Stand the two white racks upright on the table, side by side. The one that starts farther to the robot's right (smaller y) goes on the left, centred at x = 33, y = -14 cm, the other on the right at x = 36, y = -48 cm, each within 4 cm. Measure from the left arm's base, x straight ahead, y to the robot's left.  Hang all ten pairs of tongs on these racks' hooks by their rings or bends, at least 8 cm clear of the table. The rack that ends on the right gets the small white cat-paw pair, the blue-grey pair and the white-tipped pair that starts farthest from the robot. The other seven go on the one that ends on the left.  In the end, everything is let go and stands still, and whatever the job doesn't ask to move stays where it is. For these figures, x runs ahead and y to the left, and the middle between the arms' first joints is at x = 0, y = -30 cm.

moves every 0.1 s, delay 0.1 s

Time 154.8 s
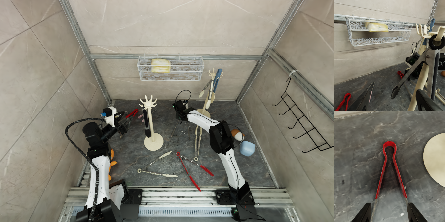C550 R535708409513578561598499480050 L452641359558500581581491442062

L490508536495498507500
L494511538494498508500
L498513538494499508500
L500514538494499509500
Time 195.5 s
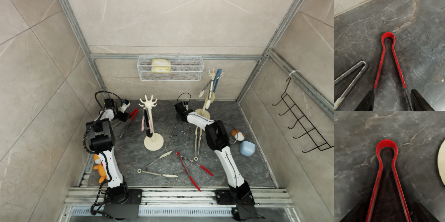C550 R538721416514579560598498480070 L427709409532577556586500449049

R498503504 L498502499
R499503503 L498503499
R499502502 L499503499
L501502499
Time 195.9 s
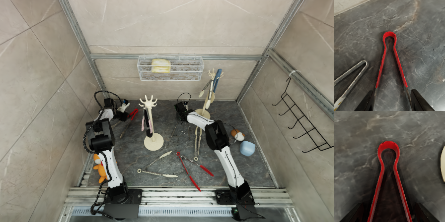C550 R537722417513578561598499481070 L426709409532577555586500450049

L502500499
L503499500
L502498501
L502499501
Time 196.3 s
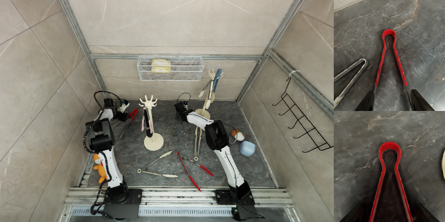C550 R537722417512578561598499481070 L426709409533577554586498450049

hold
hold
R500501499500500500460
R500501499500500500460
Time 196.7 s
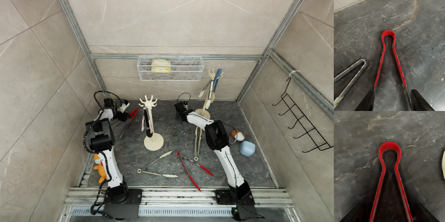C550 R537722417512578561598499481061 L426709409534577554586498449049

R500501499500500500460
R501501498500500500468
R501501498500501500477
R501501498500501499486
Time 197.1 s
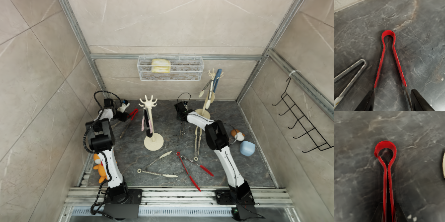C550 R537722418512578561598500481015 L426709409534577554586498449049

R501501498500501499486
R501501498500501499486
R501501498
R502501499
R502501499
R502501499
R502501499
R503501499
R503501499
R502501499
R501487495
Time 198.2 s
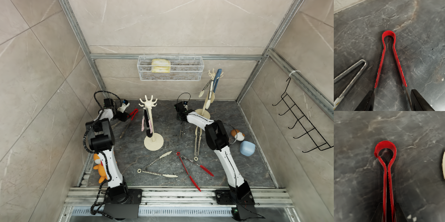C550 R537722418512578561598499481015 L426709409534577554586498449049

R500472491
R497453484501499499490
R493434479503498500490
R483416473509495501490
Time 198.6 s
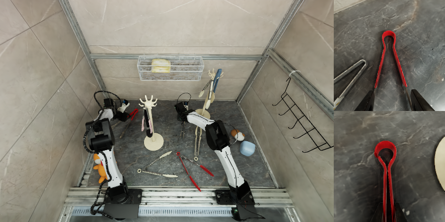C550 R539721414516579559598496480015 L426709409534577554586498449049

R481423484511496503490
R478421482514495503490
R477426477515494502490
R476428466515494501490
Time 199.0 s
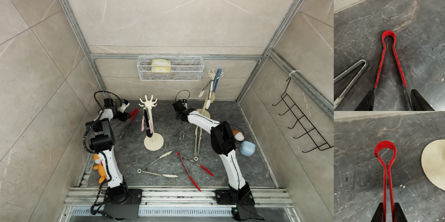C550 R534704406514576564599496484015 L426709409534577554586498449049

R478436478513495503490
R474431478516494505490
R475431473517494505490
R476430462517493504490
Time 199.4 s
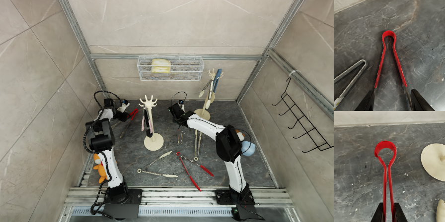C550 R527693395510571570599495491015 L426709409534577554586498449049

R479437474515494505490
R476434472517494507490
R478436468517494507490
R479435457518493505490
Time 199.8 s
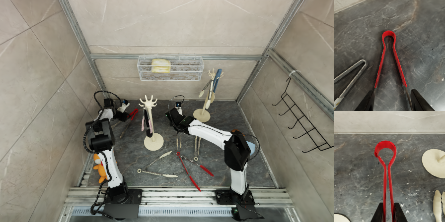C550 R520682383505563577600496497015 L426709409534577554586498449049

R474429450519491507490
R481438467516494508490
R485439468516495508490
R489446471515496507490
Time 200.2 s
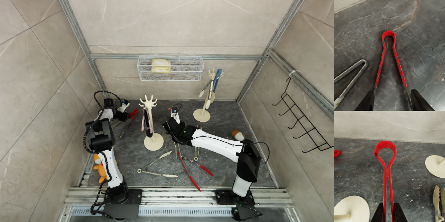C550 R513670368496554584600498507015 L426709409534577554586498449049

R491449465515495506490
R488446462515494507490
R493452475513496507490
R496452476513497508490
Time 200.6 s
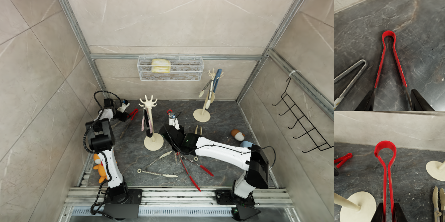C550 R509663357490545589599497513015 L426709409534577554586498449049

R497453473513497508490
R497452466513496508490
R493445459514493509490
R495441457515493510490
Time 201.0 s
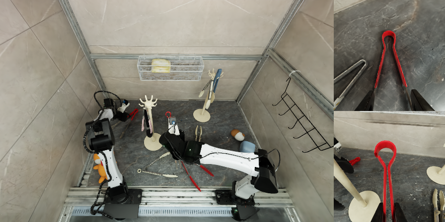C550 R507657347485537592598497517015 L426709409534577554586498449049

R495440461514493510490
R494440465514493510490
R492441472513494509490
R490443477512494508490
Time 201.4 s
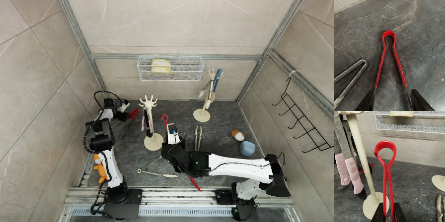C550 R504646334475525593596499526015 L426709409534577554586498449049

R487444483511493507490
R484442488511492507490
R482443496511491508490
R481448501510491508490
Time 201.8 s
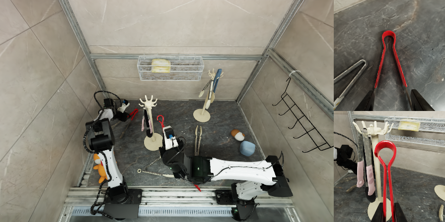C550 R500638329469517594595495532015 L426709409534577554586498449049

R482457503508492507490
R483467504505493507490
R487472507504494507490
R490474508503495508490
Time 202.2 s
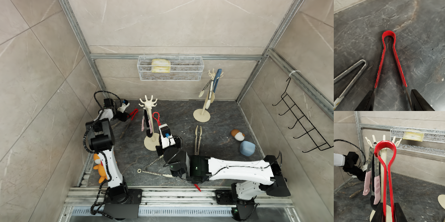C550 R496634330465512593593493536015 L426709409534577554586498449049

R491474508502495508490
R490476506502495508490
R490476506502495508490
R490476506502495508490
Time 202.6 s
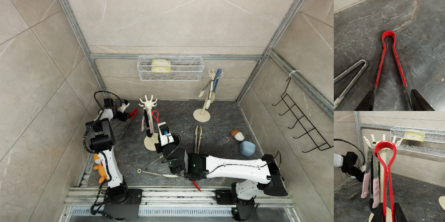C550 R494635333465512593593493536015 L426709409534577554586498449049

R492474504502495509490
R493472502502495509490
R494471500502495509490
R494471499502495509490
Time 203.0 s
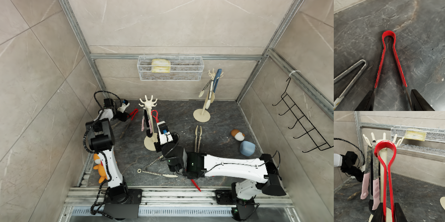C550 R494636334465512593593493536015 L426709409534577554586498449049

R494471499502495508490
R495471499502496508490
R496474500502497508490
R498483499502498505490
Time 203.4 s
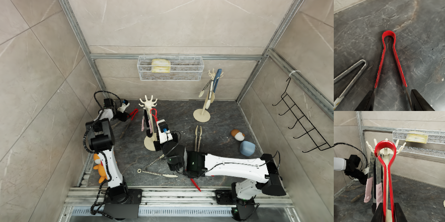C550 R492632334462510592592496538015 L426709409534577554586498449049

R500492500501498502490
R501496499
R502497499
R502497499
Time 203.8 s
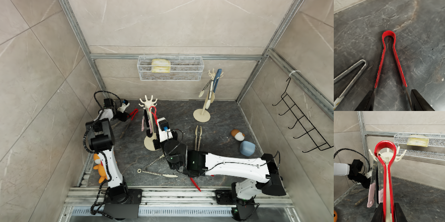C550 R492629334461508592592498539015 L426709409534577554586498449049

R502497499
R503497499
R502498499
R502498500
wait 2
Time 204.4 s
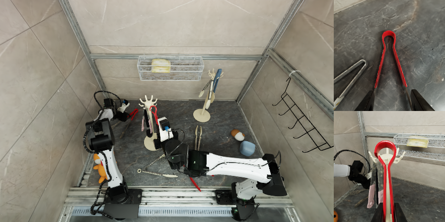C550 R492628334461507592592499539015 L426709409534577554586498449049

R500502500
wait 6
R498503504
R496505508
R494509513
R491512515
R488514514
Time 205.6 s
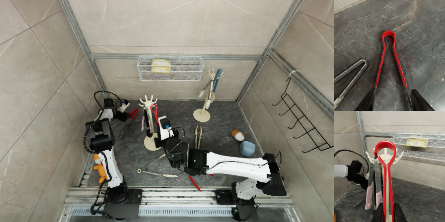C550 R493628336461507592592499539015 L426709409534577554586498449049

R486516513
R487515511
R489513510
R490513509501500501490
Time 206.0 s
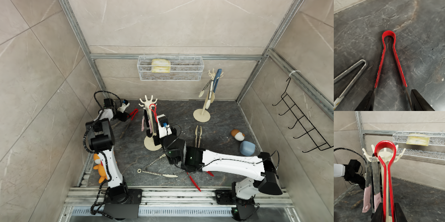C550 R491631340461508592592499539015 L426709409534577554586498449049

R490514509
R491516509504500501490
R492518510507500502490
R493519509509500502490
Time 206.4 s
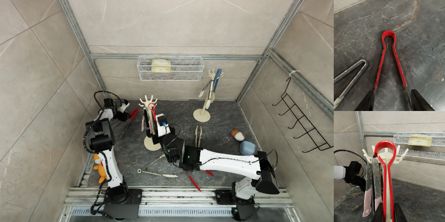C550 R489632342461505592592500539015 L426709409534577554586498449049

R492517509510500503490
R493512508511500504490
R493509507511500505490
R494508507512500506490
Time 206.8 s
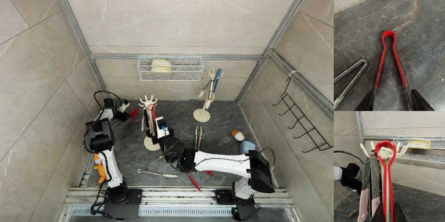C550 R489637345462497592592498538015 L426709409534577554586498449049

R494508507512499506490
R494510507513499506490
R494509506513499505490
R495508505514499505490
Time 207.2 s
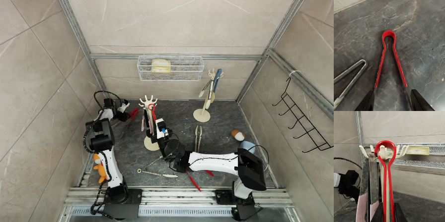C550 R487638347463485592593499537015 L426709409534577554586498449049

R495508505514498505490
R496508505514498505490
R496508505514498505490
R496507502510498503490
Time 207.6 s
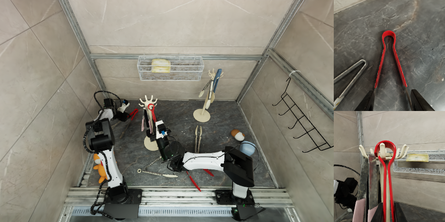C550 R486639350464472589593500537015 L426709409534577554586498449049

R497506499507498502490
R498504497504498501490
R497506498503498500490
R497508499
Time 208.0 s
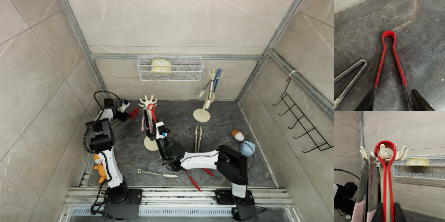C550 R486639350465466587593500538015 L426709409534577554586498449049

R498509499
R498509500
R498508500
R497507500
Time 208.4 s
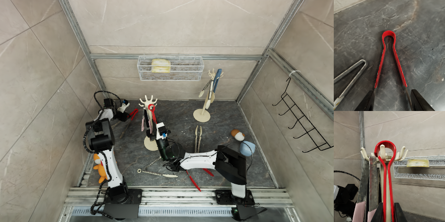C550 R486639350465464586592501538015 L426709409534577554586498449049

R498506501
R498504501
R499503501
R499502500
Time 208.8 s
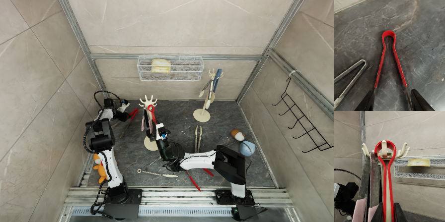C550 R486640350464464586592500539015 L426709409534577554586498449049

R499502500
R499502500
hold
hold
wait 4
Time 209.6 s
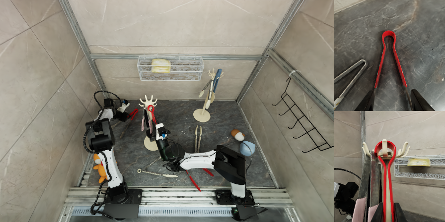C550 R486641350464464586592500539015 L426709409534577554586498449049

R500501500500500499540
R500501500500500499540
R500500500500500500533
R500499500500500500506
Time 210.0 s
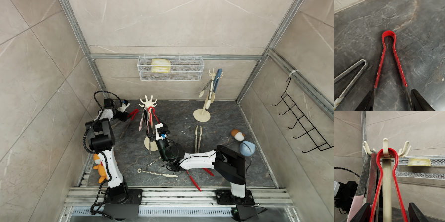C550 R485641350463464586592499539054 L426709409534577554586498449049

hold
hold
hold
hold
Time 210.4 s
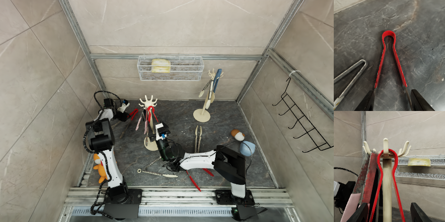C550 R485641350463464586592499539058 L426709409534577554586498449049

hold
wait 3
R506498487
R512495474
R520501469499496499500
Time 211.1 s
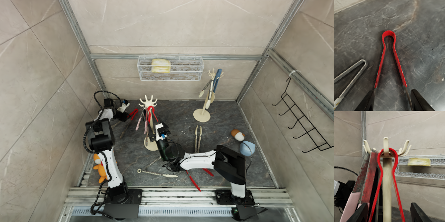C550 R486642349463465586592497539058 L426709409534577554586498449049

R525500467498491500500
R528508478497489500500
R524518486496486500500
R517525491496485499500
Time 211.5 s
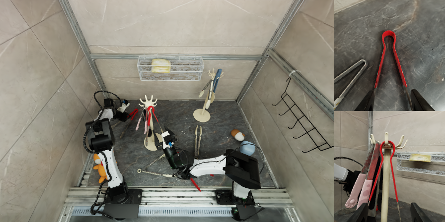C550 R493647340454470583588492546058 L426709409534577554586498449049

R515532497495486498500
R514532499494486499500
R512525498495487500500
R513524498494487501500
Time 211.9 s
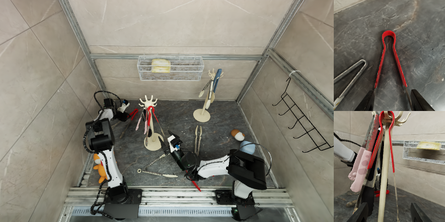C550 R498660340442479579582488557058 L426709409534577554586498449049

R514523497494487501500
R512516497496489502500
R512516498496489502500
R512518498495488502500
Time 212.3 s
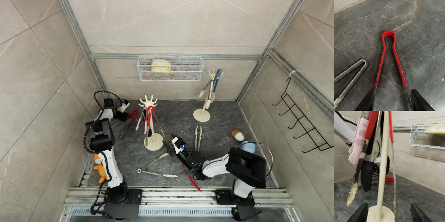C550 R503672341434489574575487565058 L426709409534577554586498449049

R510514498496491502500
R510518498495490501500
R509523498495489500500
R513531502493488498500
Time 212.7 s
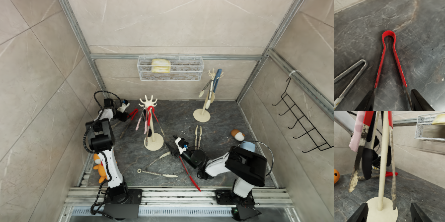C550 R507678341427494568568488572058 L426709409534577554586498449049

R513533502492488497500
R509527501493487497500
R507523500494487498500
R505523503494487498500
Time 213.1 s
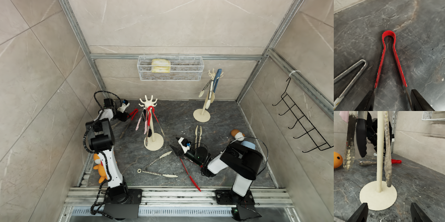C550 R512690345421505562561490579058 L426709409534577554586498449049

R504524504493487497500
R501522507493487497500
R498519510494486498500
R494518515494486498500
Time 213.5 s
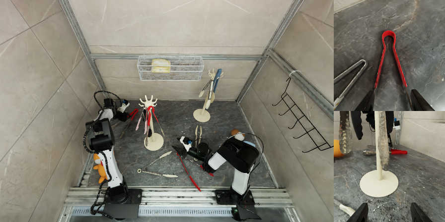C550 R515698348416513553552493585058 L426709409534577554586498449049

R492520516494486497500
R489518517494485496500
R487517517494485496500
R487516517494484496500
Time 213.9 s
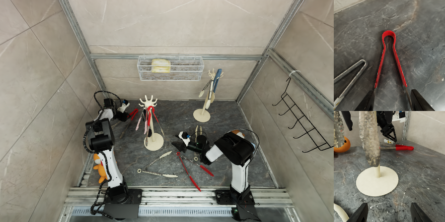C550 R513703356411517542542497591058 L426709409534577554586498449049

R487517516494484496500
R488516513494484496500
R488515511494484497500
R488513509495484497500
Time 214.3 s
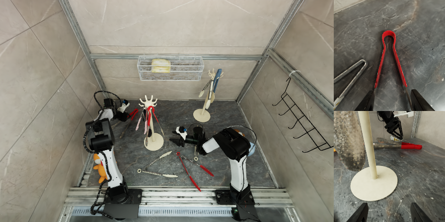C550 R509705363406521529529499596058 L426709409534577554586498449049

R489511509495484497500
R490509508495484498500
R492508507496483498500
R493508504496483499500
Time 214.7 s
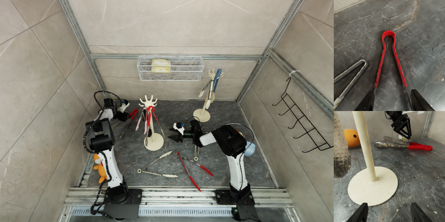C550 R505706369404522514515500599058 L426709409534577554586498449049

R494508501496482499500
R495507497496482499500
R496505495497482500500
R498505493497483501500
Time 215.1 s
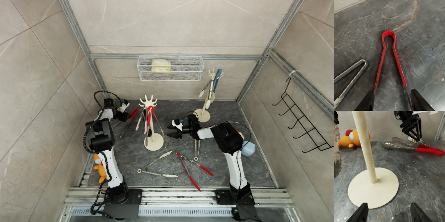C550 R503705372403522499499501600058 L426709409534577554586498449049

R500505492497483501500
R501506490497484502500
R501505489497484503500
R501504487497485504500
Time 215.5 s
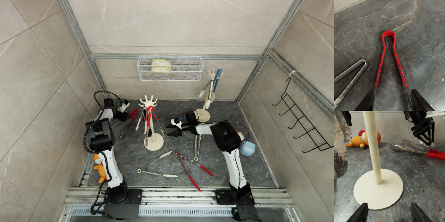C550 R502704372403521484484499599058 L426709409534577554586498449049

R501503487497485504500
R502503489497489503500
R502504492496493502500
R503505493496496501500
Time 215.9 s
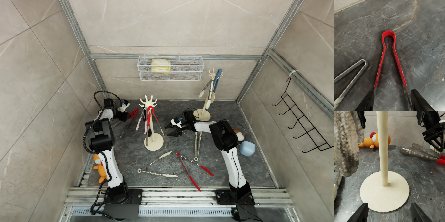C550 R501704370405517473472498596058 L426709409534577554586498449049

R502506495496497501500
R502505497496498500500
R502505498497498500500
R501504499497499500500
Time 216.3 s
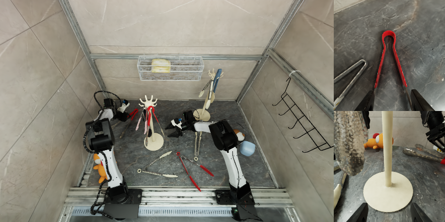C550 R502705368406516471470499595058 L426709409534577554586498449049

hold
hold
hold
hold
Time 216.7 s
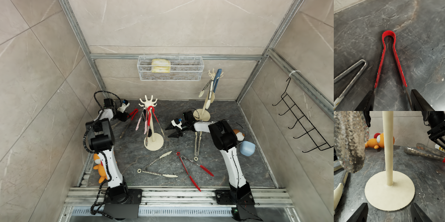C550 R502705368406516470469501595058 L426709409534577554586498449049

hold
R487502496
R473504492
R463507488
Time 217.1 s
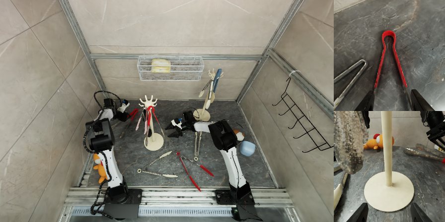C550 R501705369406515470470500595058 L426709409534577554586498449049

R457510484
R468509489
R474507495500504498500
R477505498501504499500
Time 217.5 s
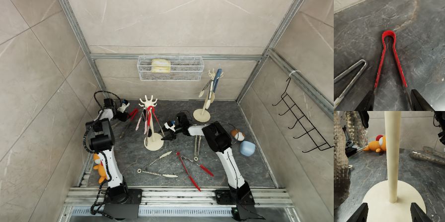C550 R490706363407514466466501594058 L426709409534577554586498449049

R478506499501505499500
R479505499502504499500
R479502498502503499500
R481499500503503499500
